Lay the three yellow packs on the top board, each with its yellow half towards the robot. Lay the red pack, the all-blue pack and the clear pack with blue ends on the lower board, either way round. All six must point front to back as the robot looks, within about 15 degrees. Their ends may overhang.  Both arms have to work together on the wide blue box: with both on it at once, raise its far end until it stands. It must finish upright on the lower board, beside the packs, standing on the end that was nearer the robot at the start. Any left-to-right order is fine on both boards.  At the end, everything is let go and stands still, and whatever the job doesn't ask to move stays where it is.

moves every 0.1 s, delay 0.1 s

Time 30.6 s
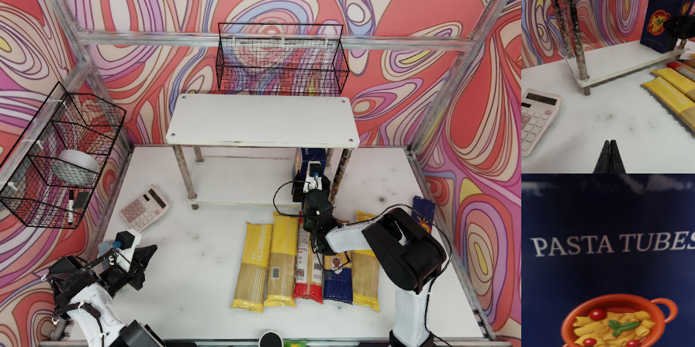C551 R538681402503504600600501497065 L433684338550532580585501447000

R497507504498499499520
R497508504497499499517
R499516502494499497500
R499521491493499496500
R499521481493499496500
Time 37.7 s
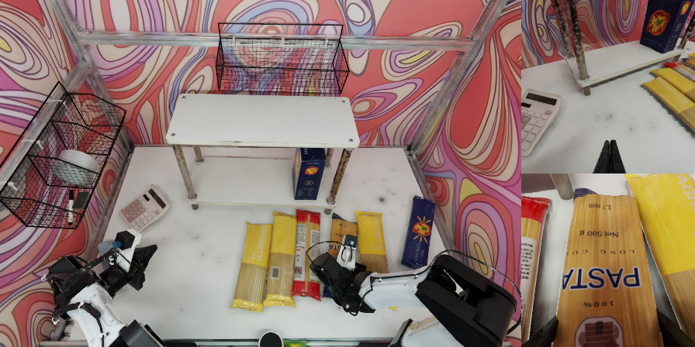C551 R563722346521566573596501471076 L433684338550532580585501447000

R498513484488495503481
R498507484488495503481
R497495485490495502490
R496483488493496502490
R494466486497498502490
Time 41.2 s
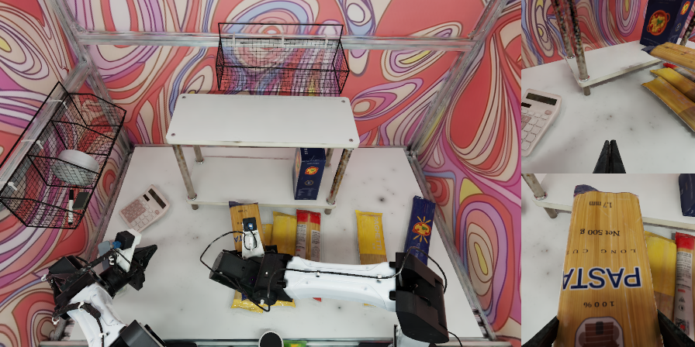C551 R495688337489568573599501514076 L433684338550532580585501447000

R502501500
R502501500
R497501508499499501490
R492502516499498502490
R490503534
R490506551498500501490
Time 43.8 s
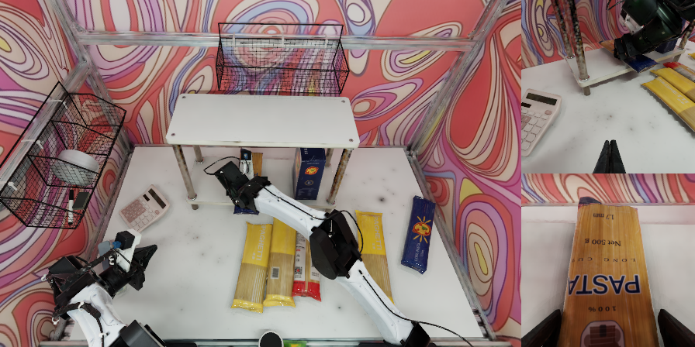C551 R491702407505564577600499494087 L433684338550532581585501447001

R498519489492496500500 L513510515494500508515
R498514480492496500500 L524513518492502507507
R497504466492496500500 L533514520491502506514
R495484458494497502500 L532513522491499506509
R501474454496497502500 L532512523492496506514
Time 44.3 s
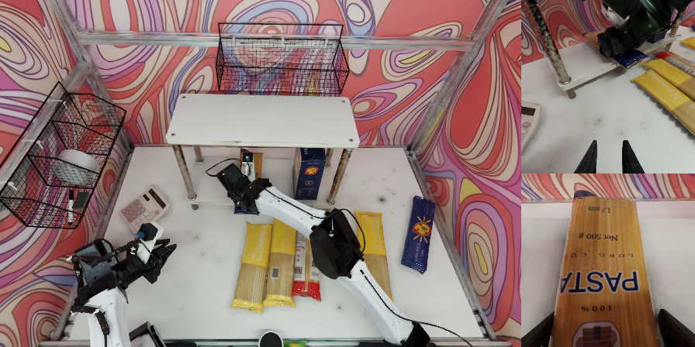C551 R492705405505565575600499494087 L445687342555542572579503438023

R507470455498498503500 L531509524493494506509
R526471459501501504500 L531507525495491506514
R541473465504503505500 L531506525496488506509
R555478468504504504500 L532505525497485505514
R561483470505505503500 L533503525498483505509
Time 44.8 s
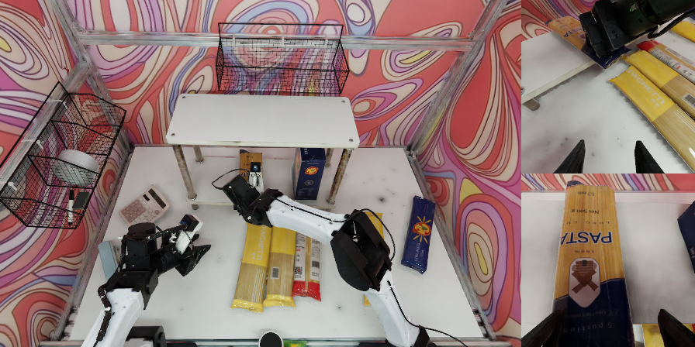C551 R503697387505566575600498495087 L467692346556556561574500432047

R565486475504505504500 L536500525499480504514
R568488477504504504500 L539493526502479503509
R570490478503503504500 L545489527503477502514
R570493478502503504500 L549490526503475502510
R570497481501502504500 L554492523502473501514
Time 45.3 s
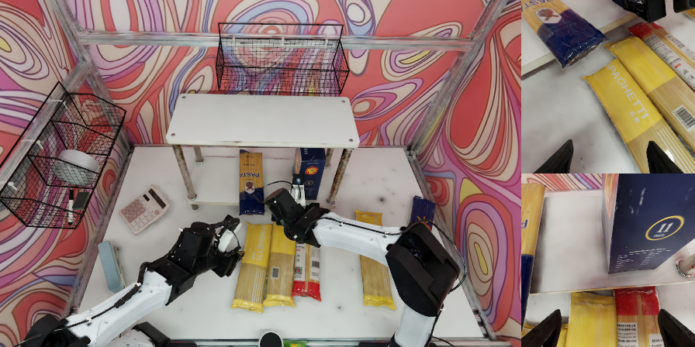C551 R531695378511564576599499487087 L486699346545568558578501438067

R569502482499500504500 L556493520502472500509
R569507484497499504500 L557494517502470499512
R567509485496498504500 L556497514502470500508
R564510487496498504500 L555502511501470500500
R561512487496497503500 L553505508501471500500
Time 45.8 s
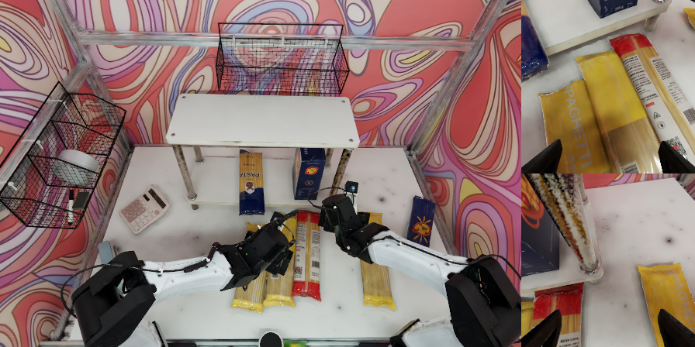C551 R565695372518563575597501475087 L514701348529573562589502455085

R559513489496497503500 L555510507501473498500
R557513490496496503500 L558514507501475496500
R557513492497497503500 L540523506502480497500
R555513492498497504500 L521529505503485498500
R553514493498497503500 L498532503503489502500
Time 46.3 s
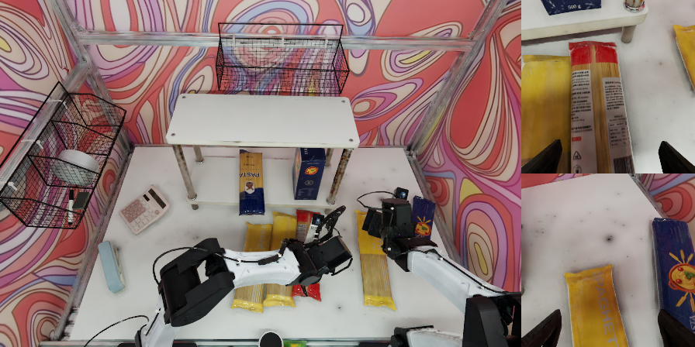C551 R598698368528566570593500463087 L540708349518575564597496476085

R551514493498497503500 L493529504503492503500
R542513495498496503500 L495524505505494502500
R534516496497496504500 L497522505505495501500
R520514498497495504500 L496519505506496501500
R512508501499495503500 L497519504505497500500
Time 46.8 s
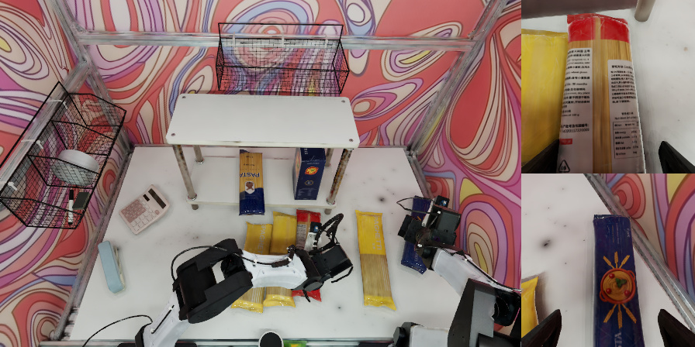C551 R624703363535569563588498453087 L539717349513576564598499482085

R502501506501494503500 L509516500504499497500
R496498508502494503500 L521514497502500495500
R491498508502494504500 L533510494501502492508
R490500506502494504500 L544505491500503489508
R490501506502494504500 L542504489499503489500
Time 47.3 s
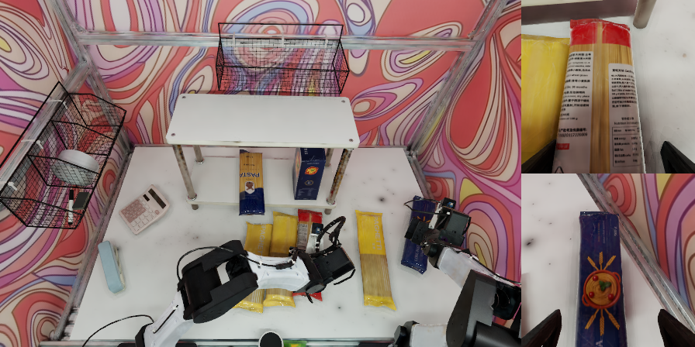C551 R628704363535570562588497453087 L543718351513572568599498483093

R490501505502495504500 L538504488498503490500
R492501504502496503500 L528506488498503492500
R494501503501497503500 L520507490498502494500
R496501502 L516508491498502495500
R498501500 L516508491498502495500
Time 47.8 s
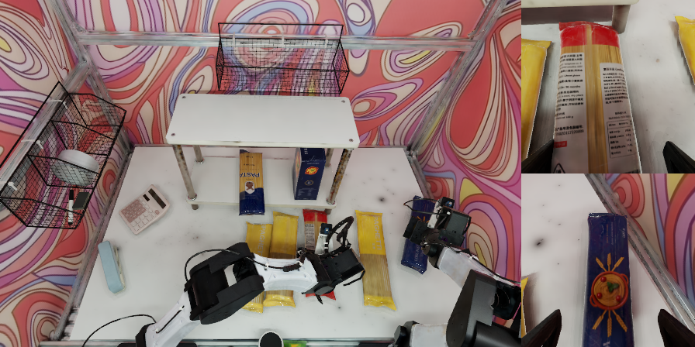C551 R626704364531570565590500456087 L548717350517572568598494482093

L515508491498502495500
L515508491498502495500
L514508491499502495500
L514508491499502496500
L513508492498502496500
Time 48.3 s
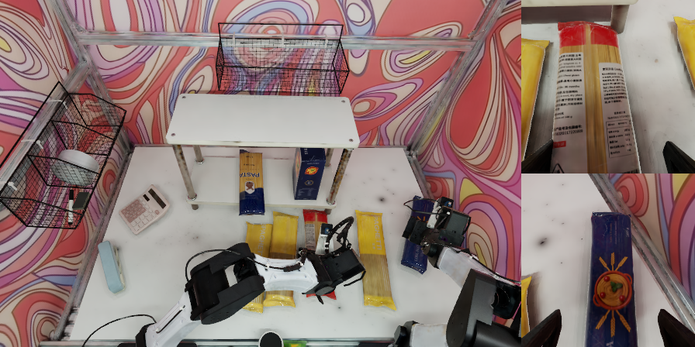C551 R626705364530570565590502457087 L549717350517571568598493482093

L511508492498502496500
L510508492497502496500
L509508492498502497500
L501504494498501500500
L494500496498500503500
L486491496498498506500
L477482496498497509500
L477473494499497508500
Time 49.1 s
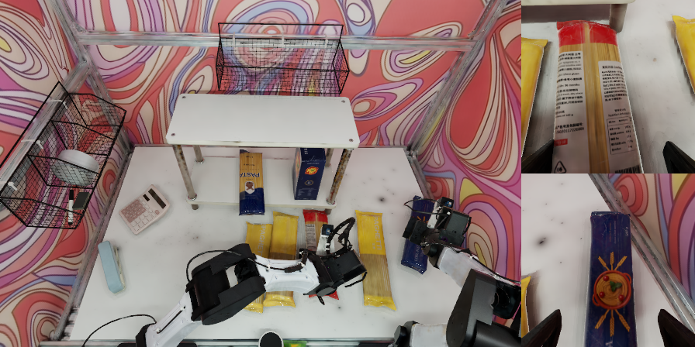C551 R626705364530570565590502457087 L549718349515573566598495483093

L478463493500498506500
L482456496503498502500
L485455498505497500500
L487465501505497501500
L486476503505497503500
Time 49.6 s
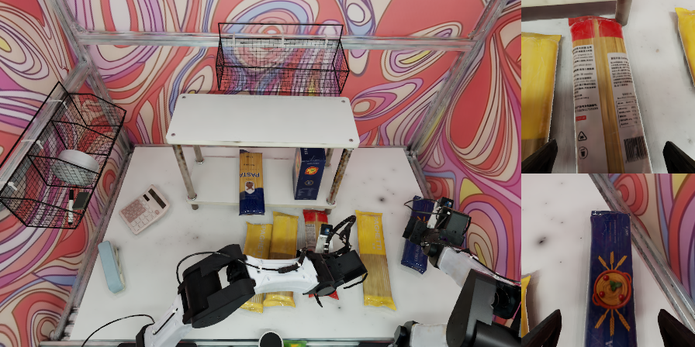C551 R626705364530570565590502457087 L546711344514576563598496482093

L486481506505497503500
L487481507505497502500
L488480508505497502500
L488480508505497502500
L489481508505497502500
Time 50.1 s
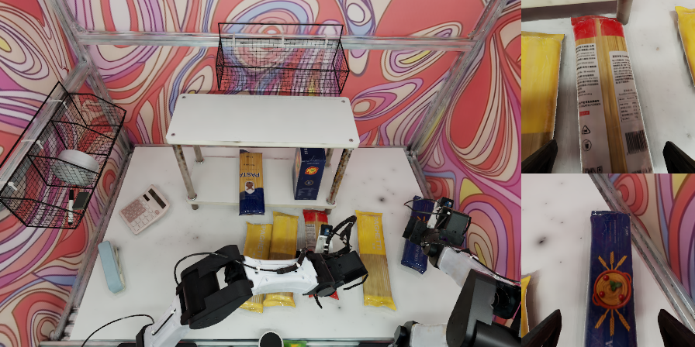C551 R626705364530570565590502457087 L545711344513577563598498482093

L491484508505497501500
L493491507504498501500
L496498504503499501500
L497502502
L498504500
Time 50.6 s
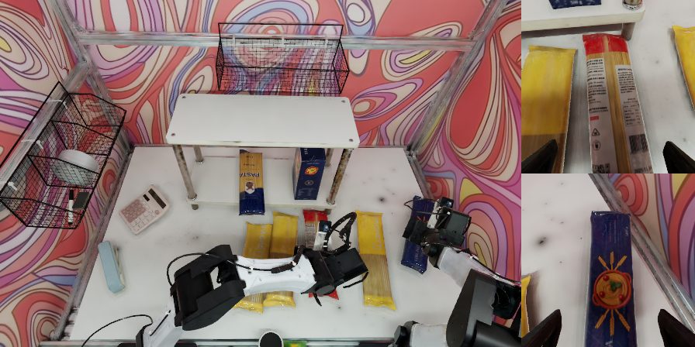C551 R626705364530570565590502457087 L543706345512573567599499484093

L499504500
L501502500
L502501500
L502501500
hold
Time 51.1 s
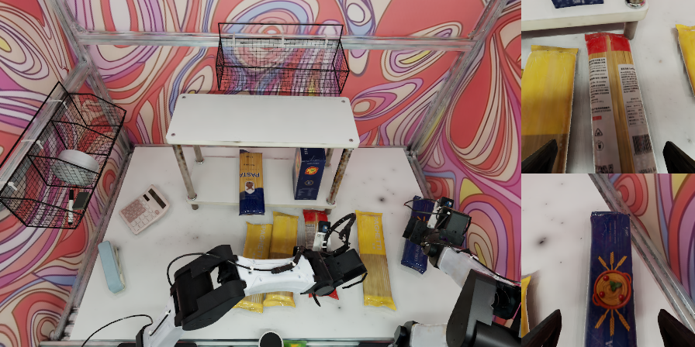C551 R626705364530570565590502457087 L543706345511573567599500484093

hold
hold
hold
hold
R500512498500501499500 L507505504499492500500
R500524495500503500500 L515510508499485500500
